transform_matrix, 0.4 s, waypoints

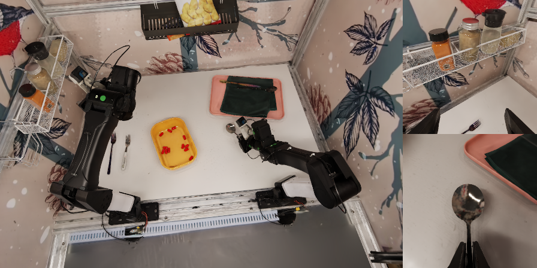R 283 -178 45, 64 36 -68, 52 -85 3, 6. L 310 357 387, 50 80 -32, 85 -53 0, 69. Camera -170 25 945, 47 -3 -88, -10 -99 -2
right matrix: 0.571 0.520 0.636 0.283 0.374 -0.854 0.362 -0.178 0.731 0.031 -0.682 0.045; gripper: 0.006
left matrix: 0.168 0.849 0.502 0.310 0.269 -0.529 0.805 0.357 0.948 0.000 -0.317 0.387; gripper: 0.069

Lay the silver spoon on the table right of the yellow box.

right matrix: 0.569 0.422 0.706 0.284 0.301 -0.906 0.298 -0.186 0.765 0.042 -0.643 0.026; gripper: 0.000
left matrix: 0.169 0.850 0.499 0.310 0.269 -0.527 0.806 0.357 0.948 -0.002 -0.318 0.387
